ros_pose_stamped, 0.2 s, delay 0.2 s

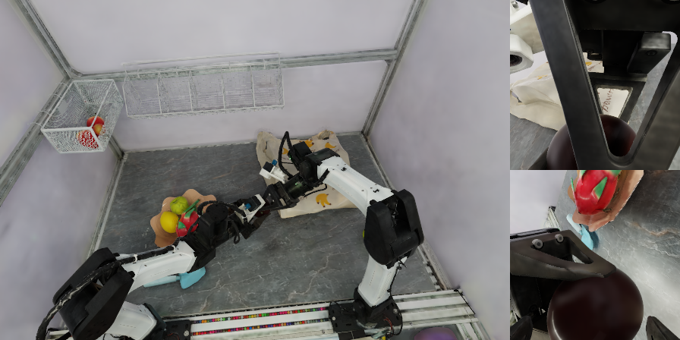R 282 -48 190, -21 81 -54, 42 -43 -80, 85. L 289 -29 178, 57 -78 -24, -82 -52 -25, 53. Camera -121 3 873, 63 -3 -78, -9 -100 -3
right_pose: {position: {x: 0.2824, y: -0.0478, z: 0.1902}, orientation: {x: -0.845, y: -0.242, z: -0.011, w: 0.478}}
right_gripper: {position: 0.0851}
left_pose: {position: {x: 0.2888, y: -0.0294, z: 0.1781}, orientation: {x: 0.650, y: -0.446, z: 0.581, w: 0.204}}
left_gripper: {position: 0.0533}

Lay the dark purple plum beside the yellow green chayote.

right_pose: {position: {x: 0.2855, y: -0.0254, z: 0.1826}, orientation: {x: -0.846, y: -0.242, z: -0.038, w: 0.474}}
right_gripper: {position: 0.0853}
left_pose: {position: {x: 0.2887, y: -0.0291, z: 0.1773}, orientation: {x: 0.651, y: -0.447, z: 0.579, w: 0.203}}
left_gripper: {position: 0.0470}
